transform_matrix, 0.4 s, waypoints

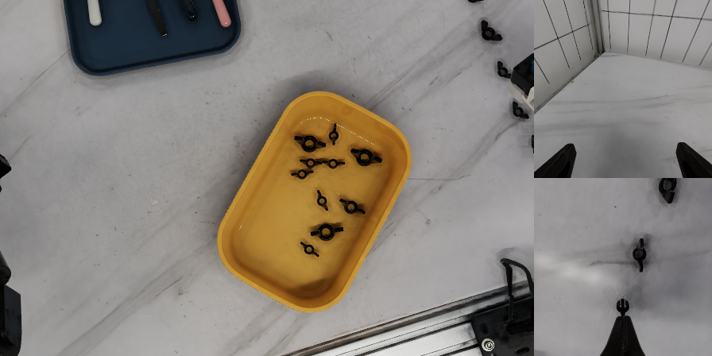R 196 -355 34, 13 1 -99, 33 -94 3, 2. L 395 349 99, 89 33 -32, 35 -94 3, 92. Camera 156 8 772, 14 -3 -99, -29 -96 -1
right matrix: 0.934 0.334 0.128 0.196 0.335 -0.942 0.015 -0.355 0.126 0.029 -0.992 0.034; gripper: 0.002
left matrix: 0.293 0.353 0.889 0.395 0.139 -0.935 0.325 0.349 0.946 0.028 -0.323 0.099; gripper: 0.092

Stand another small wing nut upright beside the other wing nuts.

right matrix: 0.937 0.334 0.099 0.190 0.332 -0.943 0.035 -0.353 0.105 0.000 -0.994 0.025; gripper: 0.000
left matrix: 0.292 0.353 0.889 0.395 0.139 -0.935 0.326 0.349 0.946 0.029 -0.322 0.099
